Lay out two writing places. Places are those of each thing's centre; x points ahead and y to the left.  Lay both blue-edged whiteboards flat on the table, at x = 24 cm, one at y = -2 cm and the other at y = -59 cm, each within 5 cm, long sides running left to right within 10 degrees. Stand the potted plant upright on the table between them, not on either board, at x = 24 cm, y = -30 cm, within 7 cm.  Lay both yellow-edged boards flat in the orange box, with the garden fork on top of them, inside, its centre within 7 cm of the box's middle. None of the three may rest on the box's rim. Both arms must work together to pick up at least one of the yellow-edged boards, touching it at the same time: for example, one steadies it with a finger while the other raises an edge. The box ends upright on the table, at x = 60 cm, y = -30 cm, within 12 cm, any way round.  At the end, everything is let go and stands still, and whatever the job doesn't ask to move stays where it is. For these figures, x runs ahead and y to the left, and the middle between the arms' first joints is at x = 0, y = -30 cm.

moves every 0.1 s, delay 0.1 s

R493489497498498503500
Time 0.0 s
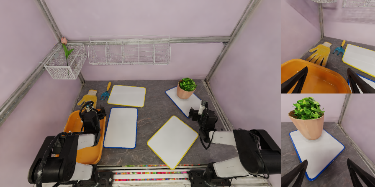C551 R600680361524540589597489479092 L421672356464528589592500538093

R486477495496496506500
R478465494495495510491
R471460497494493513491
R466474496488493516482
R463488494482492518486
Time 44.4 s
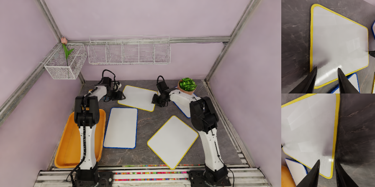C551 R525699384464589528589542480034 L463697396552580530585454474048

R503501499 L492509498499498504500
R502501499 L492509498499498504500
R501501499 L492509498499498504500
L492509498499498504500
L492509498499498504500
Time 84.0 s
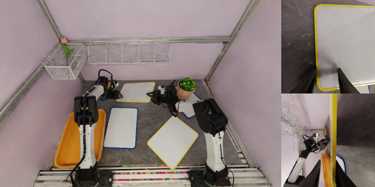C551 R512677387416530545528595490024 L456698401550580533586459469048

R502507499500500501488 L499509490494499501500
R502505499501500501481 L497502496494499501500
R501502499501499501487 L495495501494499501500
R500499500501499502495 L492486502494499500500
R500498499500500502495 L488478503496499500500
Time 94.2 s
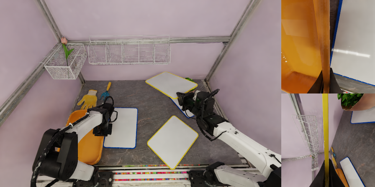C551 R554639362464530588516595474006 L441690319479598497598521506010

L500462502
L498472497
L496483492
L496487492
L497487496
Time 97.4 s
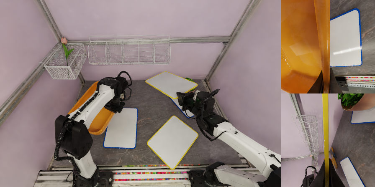C551 R554639363464530588516595475006 L461661346481598509589521459010

L520514536498532501491
L521515537499532500491
L523515538500532499491
L524516537501533499491
L525516535501533498491
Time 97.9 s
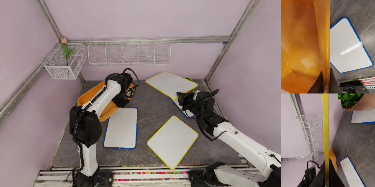C551 R554639363464530588516595475006 L467666358482598512569521431010

L526516534501533497491
L527516534501533496491
L528516533501533495491
L528516530501533495491
L529515528501533494491
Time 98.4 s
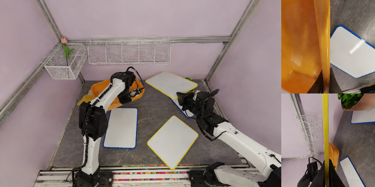C551 R554639363464530588516595475006 L472671368486598516539520410010

L530515526501533494491
L531514526502533493491
L531513524502534493491
L532513522502534493491
L532512521502534493491
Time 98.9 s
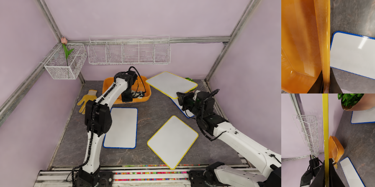C551 R554639363464530588516595475006 L477675374491598517505517402010

L533512520502534492491
L534511518501534492491
L534511516501534491491
L534510512501534491491
L534510508500534491491
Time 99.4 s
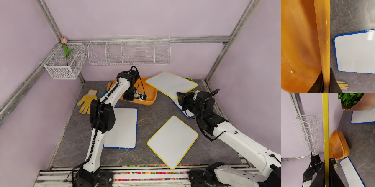C551 R554639363464530588516595475006 L482678379498598518470516406010

L530515507500526491491
L526520506500518491491
L522525504500511491491
L520530504500507491491
L519528504501505490491
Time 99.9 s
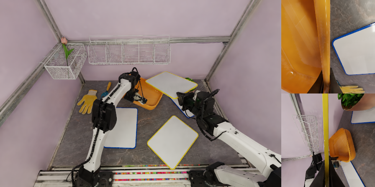C551 R554639363464530588516595475006 L485684379501599515454514413010

L520524506502505490491
L516520503501505492491
L513516500500504494491
L511513497498504495491
L509511495498504495491
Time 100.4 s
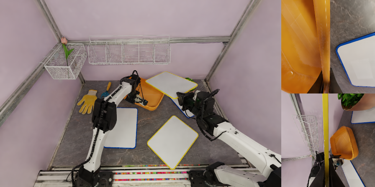C551 R554639363464530588516595475006 L487689382506598519453520414010

L509510495497504495540
L509510494497504495540
L509508494497504496534
L509508493497504495507
L509507494497503495500
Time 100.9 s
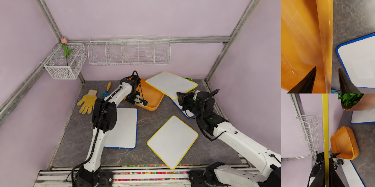C551 R554639363464530588516595475006 L487691382505598519452519414055

L509505495497502495500
L508500499499502496500
L506499500500501497500
L503489499
L500478497
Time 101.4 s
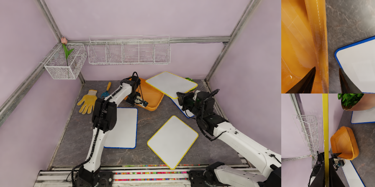C551 R554639363464530588516595475006 L489692380510598517451519415055

L498469496
L497460496
L496454495
L495453492
L495465492
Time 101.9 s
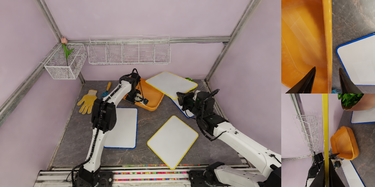C551 R554639363464530588516595475006 L489682381511598518451521415055

L495478492
L495489493
L496492495
L497492497
L497492498
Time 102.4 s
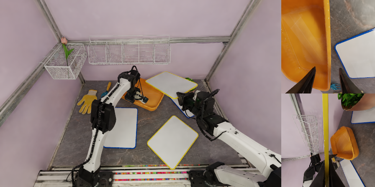C551 R554639363464530588516595475006 L489678379510598516451519415055

L498492500
L499494501
L499497501
hold
hold
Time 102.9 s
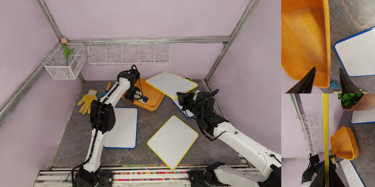C551 R554639363464530588516595475006 L489676378511598517451520415055

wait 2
R494502504500497500495 L503500487500500498500
R488503509500494500495 L506499473500501495500
R483506513500492499495 L511498462501503492500
R478508516499490499495 L519496464503503489500
R478505515500489500495 L524498468504504487493
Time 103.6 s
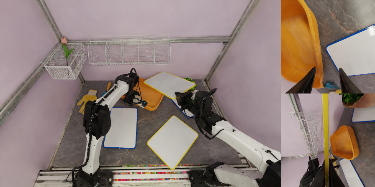C551 R550642365460531586518595474006 L488675366513598515449520416055

R477501514501489500495 L526503469502504487493
R477499512502489501495 L526507468501504488493
R478500512502490501495 L526507467500504488500
R478502511501490500495 L526506466500505488495
R478504510501490500495 L526505466499505487500
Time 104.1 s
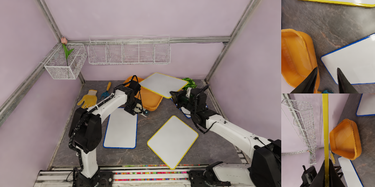C551 R544645369451532581521595476006 L495675350525596515446527420044

R478504510501490500495 L526506465499506487495
R478505509501490500495 L526507464498506487500
R478505509501490500495 L526508463497507488495
R477505509501490500495 L527507463497507488500
R476505509501490501495 L527507463497508488500
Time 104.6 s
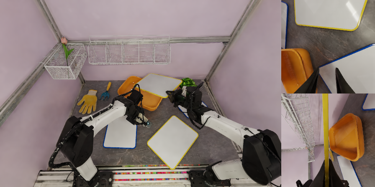C551 R539648372444532576524594477006 L502677334536592511442532425036

R475506509501490501495 L526507462496508488500
R474507509500490501495 L525507462495508487500
R474507509500490500495 L525508462495508487500
R473507510500490500495 L525508460494509487500
R473508511501489500495 L526507460493509487500
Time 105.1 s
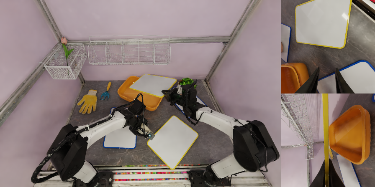C551 R533651376438533571525594479006 L509679318547588503438536431036

R478506508501491500495 L520505473494506490500
R479507508500492500495 L518504475494506490500
R479507508500492500495 L517505476494505491500
R478507509500492500495 L515506473494506491500
R482507505499493500495 L513505479494505493500
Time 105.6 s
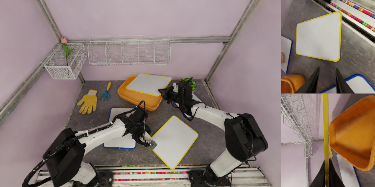C551 R528653380433532567527595482006 L514680308555583495435539435036

R483508505499494500495 L511503483495504493500
R483507505499494500495 L511503485495503493500
R483508507499494500495 L510505483494504494500
R483509505499494500495 L509505484494504494500
R484509504498495500495 L508504486495503494500
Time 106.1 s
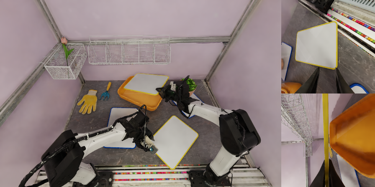C551 R525654383431532565528595483006 L517680303559580490435541436036

R485508504498495500495 L507505486495503495500
R485507504499495500495 L507504485495503495500
R485508503499495500495 L508503487495503495500
R487509501498495500495 L506504489495502496500
R488508500498496500495 L505504492496501497500
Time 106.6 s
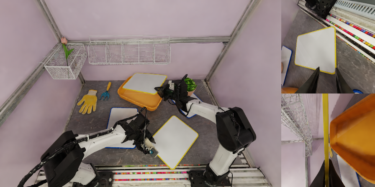C551 R523654385430532564528595484006 L518681300561578487434542437036

R489507499498496500495 L504504494496501497500
R490506499498496500495 L503503494496501498500
R490506499498496500495 L503504494496501498500
R490507499498497500495 L503504495496501498500
R492507499498497500495 L502504495497501499500
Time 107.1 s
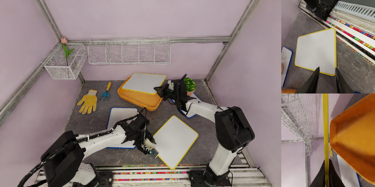C551 R522654385428531562528595484006 L519681299563577486435542437036

R495507498 L501504497
R498504499 L501504498
L500504499
L500504499
L499504499
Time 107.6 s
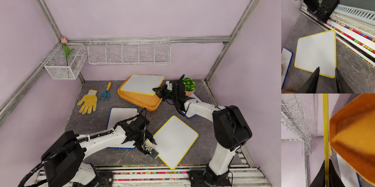C551 R520656384427532560528595484006 L519681298564576484435541436036

L499502500
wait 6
R499508501
R497517502
R497526502
R498532501
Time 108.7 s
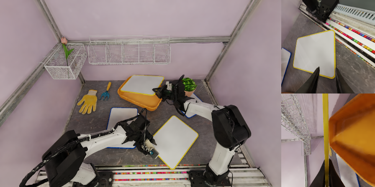C551 R520659385427533560528594483006 L519682298563576484435541436036

R499534498
R501536497
R502541497
R503544497
R503536498
